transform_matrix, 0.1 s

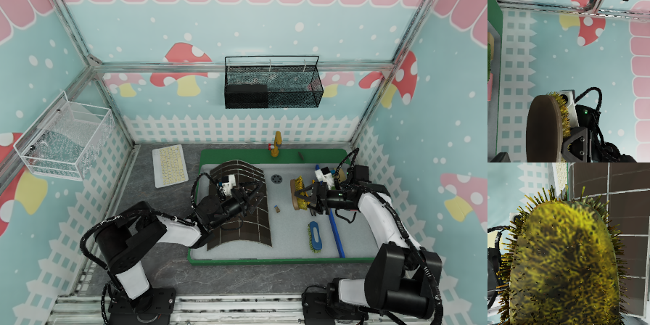R 279 -196 215, 27 87 -41, -1 -42 -91, 48. L 298 -60 224, 56 -82 11, -4 11 99, 72. Camera -126 -7 878, 64 0 -77, 2 -100 2
right matrix: 0.963 -0.010 0.269 0.279 -0.248 -0.420 0.873 -0.196 0.104 -0.908 -0.407 0.215; gripper: 0.048
left matrix: 0.829 -0.038 0.558 0.298 0.559 0.110 -0.822 -0.060 -0.030 0.993 0.112 0.224; gripper: 0.072

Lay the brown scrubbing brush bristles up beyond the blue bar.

right matrix: 0.970 0.008 0.242 0.265 -0.202 -0.530 0.824 -0.224 0.135 -0.848 -0.512 0.206; gripper: 0.037
left matrix: 0.843 -0.050 0.536 0.288 0.531 -0.083 -0.843 -0.055 0.087 0.995 -0.044 0.216
